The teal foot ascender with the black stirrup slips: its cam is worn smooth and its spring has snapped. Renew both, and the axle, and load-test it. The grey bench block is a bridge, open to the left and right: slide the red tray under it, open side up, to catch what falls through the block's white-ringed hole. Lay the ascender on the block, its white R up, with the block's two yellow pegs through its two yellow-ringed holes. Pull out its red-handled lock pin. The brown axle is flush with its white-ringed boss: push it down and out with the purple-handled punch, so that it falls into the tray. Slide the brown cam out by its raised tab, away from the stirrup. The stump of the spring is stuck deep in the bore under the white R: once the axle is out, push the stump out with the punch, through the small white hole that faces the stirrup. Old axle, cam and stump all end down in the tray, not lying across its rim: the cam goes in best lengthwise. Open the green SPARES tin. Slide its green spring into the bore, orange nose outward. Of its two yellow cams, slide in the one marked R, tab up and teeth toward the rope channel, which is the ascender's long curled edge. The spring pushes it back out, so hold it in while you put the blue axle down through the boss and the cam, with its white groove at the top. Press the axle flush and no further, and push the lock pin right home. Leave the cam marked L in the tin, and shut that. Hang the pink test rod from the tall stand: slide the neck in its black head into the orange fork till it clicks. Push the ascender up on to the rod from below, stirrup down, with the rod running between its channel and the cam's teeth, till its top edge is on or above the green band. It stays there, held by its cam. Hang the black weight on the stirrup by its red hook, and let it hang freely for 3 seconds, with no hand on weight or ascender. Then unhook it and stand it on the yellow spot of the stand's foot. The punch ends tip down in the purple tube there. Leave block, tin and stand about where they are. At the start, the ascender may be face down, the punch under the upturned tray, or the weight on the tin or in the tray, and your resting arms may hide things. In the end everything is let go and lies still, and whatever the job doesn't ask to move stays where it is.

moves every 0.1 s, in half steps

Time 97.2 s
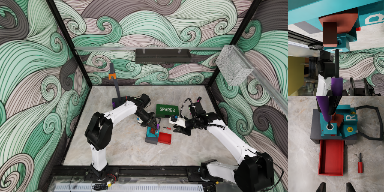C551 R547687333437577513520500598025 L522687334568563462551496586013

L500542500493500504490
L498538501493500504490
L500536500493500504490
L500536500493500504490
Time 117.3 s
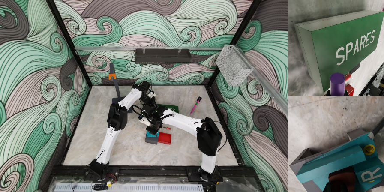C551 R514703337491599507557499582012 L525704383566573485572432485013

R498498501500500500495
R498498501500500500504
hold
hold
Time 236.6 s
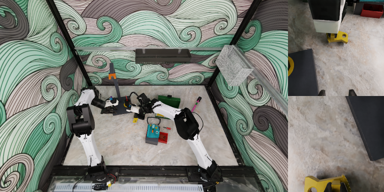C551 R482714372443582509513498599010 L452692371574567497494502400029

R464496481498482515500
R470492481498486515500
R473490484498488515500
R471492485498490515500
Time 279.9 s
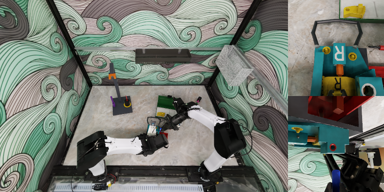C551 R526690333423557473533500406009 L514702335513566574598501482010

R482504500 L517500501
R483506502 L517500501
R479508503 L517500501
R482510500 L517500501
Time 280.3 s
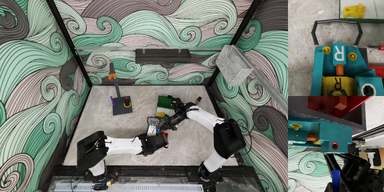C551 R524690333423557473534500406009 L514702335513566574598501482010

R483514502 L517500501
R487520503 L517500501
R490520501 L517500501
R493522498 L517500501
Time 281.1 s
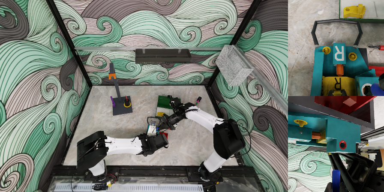C551 R521690334422558474533502406009 L514702335513566574598501482010

R500520494495500497492 L517500501
R500518494495500497492 L517500501
R500512497 L517500501
R500504500 L517500501
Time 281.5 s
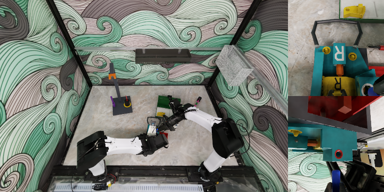C551 R521692333423558473533500406009 L514702335513566574598501482010

L517500501
L517500501
L517500501
L517500501
R500500500 L520500501
R500504500 L520500501
R500506500 L521500500
R501508502 L521500500
R501510502 L521500500
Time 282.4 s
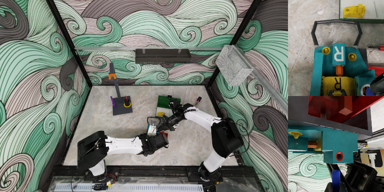C551 R521693333423558473533499406009 L514702335513566574598501482010

R500510500 L521500500
R502508499 L521500500
R502504499 L521500500
L520500498
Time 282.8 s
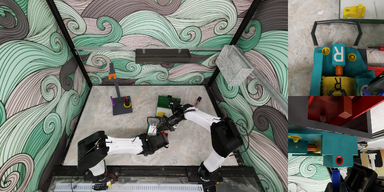C551 R521694333423558473533499406009 L514702335512566574598501482010

L520500498
L520500498
L520500498
L520500498
L520500498
L520500498
L520500498
L520500498
L520500498
L520500498
R500502500 L520500498
R500504500 L520500498
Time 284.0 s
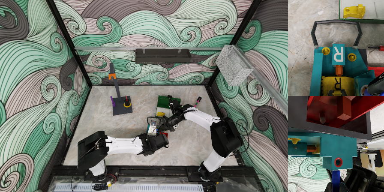C551 R522694333423558473533499406009 L514702335512566574598501482010

R501506502 L520500498
R500508503 L520500498
R500512503 L520500498
R498516501 L520500498
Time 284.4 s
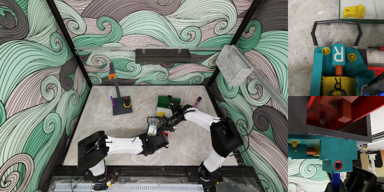C551 R522695333423558473533500406009 L514702335512566574598501482010

R498518501 L520500498
R498518501 L520500498
R498516501 L520500498
R498514501 L520500498
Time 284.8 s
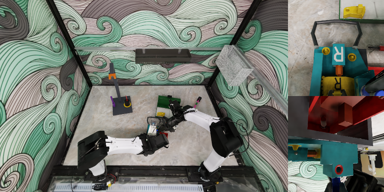C551 R522696333423558474533500405009 L514702335512566574598501482010

R498512501 L520500498
R498512501 L520500498
R498512501 L520500498
R498512501 L520500498
R498512501 L520500498
R500510500 L520500498
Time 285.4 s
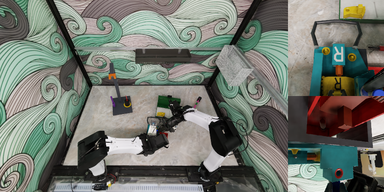C551 R522697333423558473533499405009 L514702335512566574598501482010

R500506500 L520500498
L520500498
L520500498
L520500498
L520500498
L520500498
L520500498
L521500497
L521500497
L521498497
L521500497
L521500497
L521500497
L521500497
L520500496
L521498497
L521498497
L521498497
L521500497
L521498497
L521500497
L520500496
R500498500500500500514 L523500496
R501498502500500500513 L523500496
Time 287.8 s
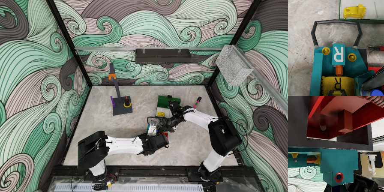C551 R522698333423558473533500406016 L514702335512566574599501483010

R501498502498502501510 L523498496
L523498496
L522500494
L522500494
L522498494
L522500494
L523498496
L523498496
L523498496
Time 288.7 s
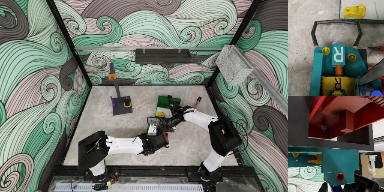C551 R521698333423558473533500406021 L514702335512566574599501483010

L522500494
L522500494
L521498497
R499484498 L521500497
R499470498 L522500494
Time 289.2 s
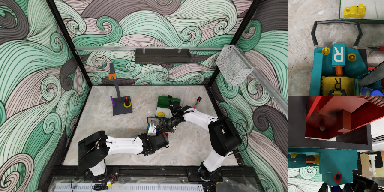C551 R522698332423558472533498405021 L514702335512566574599501483010

R498470501 L522498494
R495460507 L522500494
R494456511505498503500 L523500496
R494454511505498503500 L522498494
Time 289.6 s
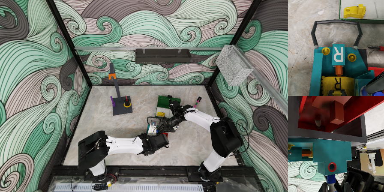C551 R522695332424558471532496405021 L514702335512566574599501483010

R492456509505498503500 L522500494
R494460508507498505500 L523498496
R494466511507500505500 L521500497
R489470509508500503500 L520500496
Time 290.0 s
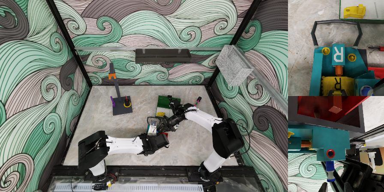C551 R522692331424558471532496405021 L514702335512566574599501483010

R483472507508498503500 L522500494
R481474509508498503500 L522500494
R482476510508498503500 L522498494
R486478512508500503500 L522500494
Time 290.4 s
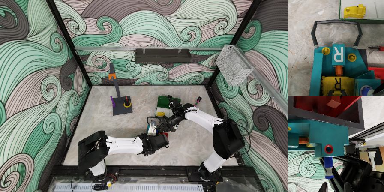C551 R522691331424558471532495406021 L514702335512566574599501483010

R488480513508500503500 L522500494
R489480515510500505500 L521500497
R489484512508498503500 L521500497
R492490509507498502500 L522500494
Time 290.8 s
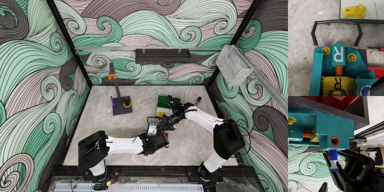C551 R520689332423558472532498405021 L514702335512566574599501483010

R497496505504500502493 L522498494
R500500503503500500493 L522500494
R501504502500500500489 L521500497
R502504499500500500493 L523498496
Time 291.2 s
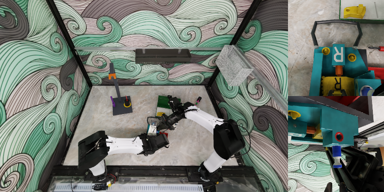C551 R520688333423558473533499406007 L514702335512566574599501483010

L522498494
R503504500 L522498494
R502504499 L522500494
R502504499 L522500494
R502504499 L522498494
R502504499 L521498497
R503504497 L521500497
R502504499 L522500494
R502504499 L522498494
L522498494
L523500496
L522500494
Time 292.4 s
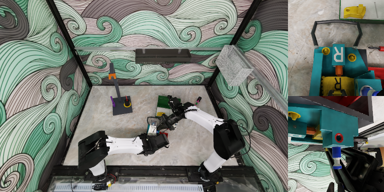C551 R520688332423558473533499406005 L514702335512566574599501483010

L522498494
L522498494
L521500497
L521500497
L522498494
R500504500 L522500494
R500506500 L522500494
R500512500 L522498494
R500514500 L522498492
R498514501 L520500493
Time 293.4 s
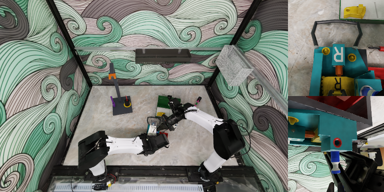C551 R520690332423558473533499406005 L514702335512566574599501483010

R498514501 L520498493
R500510503 L519498494
R500508503 L519500494
R500506503 L519500494
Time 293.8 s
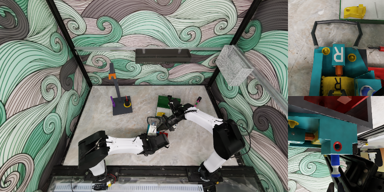C551 R520690332423558473533500406005 L514702335512566574599501483010

R498506501 L519498497
R498506501 L519500497
R498506501 L517498495
R498506501 L517498495
R498506501 L517500495
R500504500 L517498495
R500502500 L517500495
L517500495
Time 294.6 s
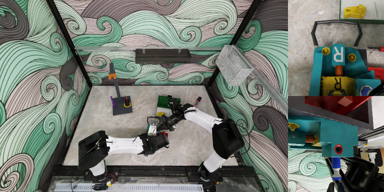C551 R520691332423558473533499406005 L514702335512566574599501483010

L517500495
L517500495
R501506502 L517498495
R503512500500500497500 L517498495
R506518500500502494500 L517500495
R506522500502502493500 L517500495
R504524502 L517498495
